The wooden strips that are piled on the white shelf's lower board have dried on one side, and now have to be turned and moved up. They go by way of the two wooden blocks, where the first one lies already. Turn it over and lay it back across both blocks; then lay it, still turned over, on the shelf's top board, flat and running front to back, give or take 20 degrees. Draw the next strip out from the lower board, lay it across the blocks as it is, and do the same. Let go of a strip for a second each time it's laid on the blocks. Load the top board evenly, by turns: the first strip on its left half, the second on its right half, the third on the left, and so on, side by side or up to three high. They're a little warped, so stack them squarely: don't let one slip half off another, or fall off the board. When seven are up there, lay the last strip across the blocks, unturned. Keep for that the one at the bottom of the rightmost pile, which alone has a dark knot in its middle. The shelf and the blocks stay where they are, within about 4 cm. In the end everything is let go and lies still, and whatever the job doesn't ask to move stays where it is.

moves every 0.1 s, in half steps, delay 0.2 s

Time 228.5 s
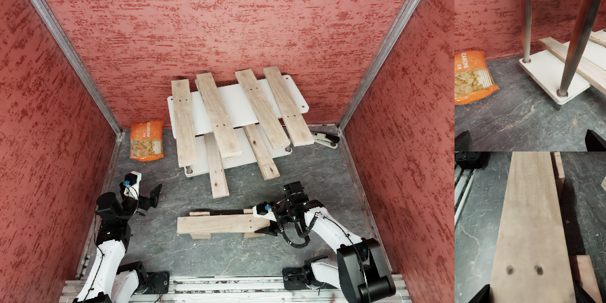C556 R523721323416554497498502600065 L425703355533528590594498467093

R482358488498496538490
R484384488497496534490
R484384488496496532490
R486380487496496532490
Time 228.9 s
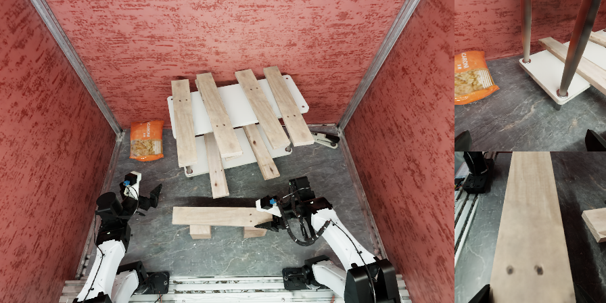C556 R522708323412548499499500600065 L425703355533528590594498467093

R487362489499496533490
R487376491502494532490
R488378487500494533490
R490378484500494531490
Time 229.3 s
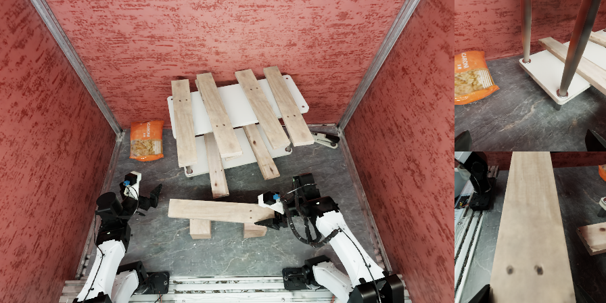C556 R521695323409542501502501600065 L425703355533528590594498467093

R490364484502496532490
R490378486504494532490
R491376488504494530490
R491376490504496530490
